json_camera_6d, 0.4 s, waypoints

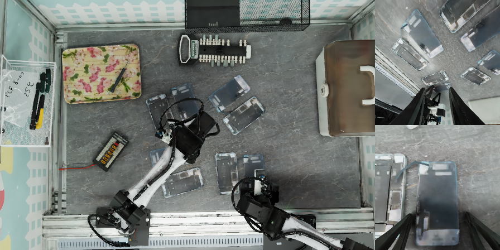R 254 222 1429, -4 -47 88, 100 -8 1, 93. L 14 80 1282, 9 18 98, 40 -91 13, 43. Camera 1457, 0 -9 -100
{"right": {"position": [0.254, 0.222, 1.429], "rotation": [-0.062, -0.881, -0.469, 0.997, -0.075, 0.009], "gripper": 0.093}, "left": {"position": [0.014, 0.080, 1.282], "rotation": [-0.913, -0.378, 0.155, 0.399, -0.907, 0.133], "gripper": 0.043}}

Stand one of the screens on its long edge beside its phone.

{"right": {"position": [0.255, 0.222, 1.431], "rotation": [-0.064, -0.881, -0.468, 0.997, -0.075, 0.006], "gripper": 0.089}, "left": {"position": [0.015, 0.080, 1.282], "rotation": [-0.912, -0.378, 0.158, 0.399, -0.908, 0.130], "gripper": 0.044}}
